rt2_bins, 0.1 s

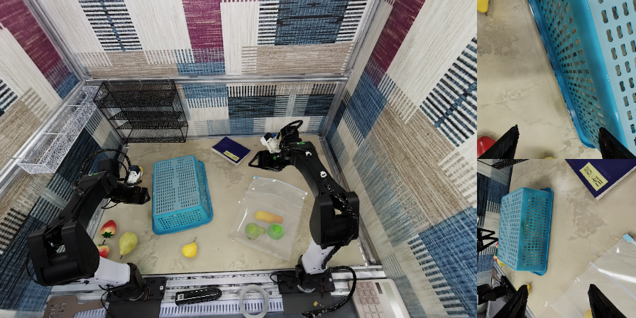R 391 -154 202, 28 70 -66, 25 -72 -65, 60. L 311 341 113, 26 -12 -96, -15 -99 8, 79. Camera -110 -75 883, 62 -1 -79, -4 -100 -2

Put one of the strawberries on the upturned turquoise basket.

0 128 128 129 129 127 129 89 127 128 130 129 128 127 33
